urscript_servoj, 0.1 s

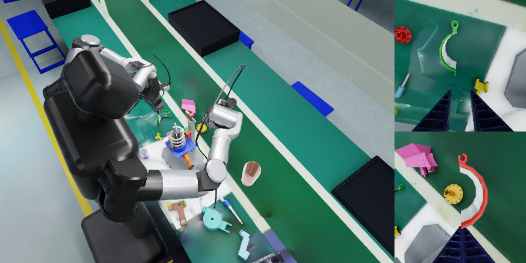R joints -66 -27 46 -67 -71 67 -87, 481 17 164, 18 50 -85, 64 -71 -28, 3. L joints -39 72 -49 -124 61 79 15, 297 256 141, 14 2 -99, 23 -97 1, 27. Camera 26 -536 1228, 29 45 -84, 83 -55 0
servoj([-1.1497, -0.4717, 0.8000, -1.1736, -1.2474, 1.1736, -1.5253]) # right
rq_move(248) # right
servoj([-0.6722, 1.2620, -0.8547, -2.1697, 1.0596, 1.3791, 0.2660]) # left
rq_move(189) # left

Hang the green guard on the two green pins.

rq_move(255) # right
servoj([-0.6467, 1.2766, -0.8746, -2.1824, 1.0317, 1.3559, 0.3035]) # left
rq_move(187) # left
